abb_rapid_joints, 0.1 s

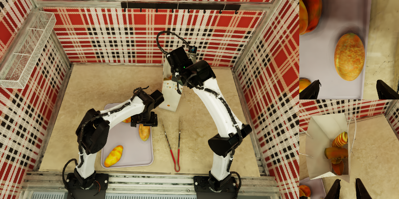R joints 35 110 135 -84 33 41, 395 -141 350, 67 -20 -72, -29 -96 0, 22. L joints -45 114 93 -69 -1 -47, 267 42 90, -1 2 -100, 4 -100 -2, 83. Camera -125 15 970, 53 0 -85, 2 -100 1
T_ROB_R: MoveAbsJ [34.7,109.5,135.0,-83.9,33.4,41.5], vmax, fine, tool0;
T_ROB_R: g_MoveTo 21.6;
T_ROB_L: MoveAbsJ [-44.9,113.7,92.6,-69.4,-0.5,-47.0], vmax, fine, tool0;
T_ROB_L: g_MoveTo 83.3;

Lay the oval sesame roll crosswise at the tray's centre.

T_ROB_R: g_MoveTo 22.5;
T_ROB_L: MoveAbsJ [-44.8,113.7,92.1,-69.0,-0.5,-46.8], vmax, fine, tool0;
T_ROB_L: g_MoveTo 84.2;
